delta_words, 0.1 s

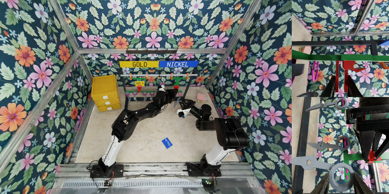R 268 706 540, -65 2 76, 4 -100 5, 40. L 225 643 585, 76 -2 65, 0 -100 -3, 16. Camera 886, 0 77 63, 100 0 0

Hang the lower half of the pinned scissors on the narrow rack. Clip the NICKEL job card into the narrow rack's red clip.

R left 1 up 11 away 3 tipaway 3 ccw 1 close 11 L close 14
